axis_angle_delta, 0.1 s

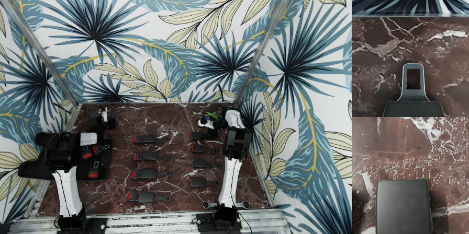R 461 -284 47, 2 76 -65, 100 -1 2, 80. L 583 304 30, 86 0 -50, 0 -100 0, 72. Camera -74 -72 894, 61 -6 -79, -4 -100 4

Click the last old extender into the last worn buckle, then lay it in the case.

right position: -0.1 0.6 -1.5; rotation: 0.98 0.21 -0.01 2.7; gripper: 8.1
left position: 0.6 -0.2 -0.8; rotation: 0.03 0.31 -0.95 0.2; gripper: 7.2
